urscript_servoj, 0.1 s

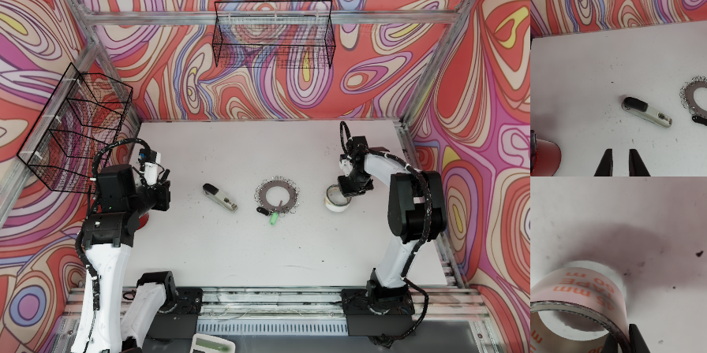R joints 6 105 68 -46 0 -5, 346 -270 49, 12 1 -99, 18 -98 1, 7. L joints 5 42 55 -49 12 9, 244 287 274, 79 -14 -59, -17 -98 1, 12. Camera -184 -1 937, 56 2 -83, 1 -100 -2
servoj([0.0992, 1.8285, 1.1953, -0.8040, 0.0074, -0.0866]) # right
rq_move(233) # right
servoj([0.0891, 0.7380, 0.9513, -0.8505, 0.2074, 0.1503]) # left
rq_move(221) # left

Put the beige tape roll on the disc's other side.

servoj([0.0934, 1.8372, 1.1709, -0.7653, 0.0022, -0.0816]) # right
rq_move(255) # right
rq_move(223) # left
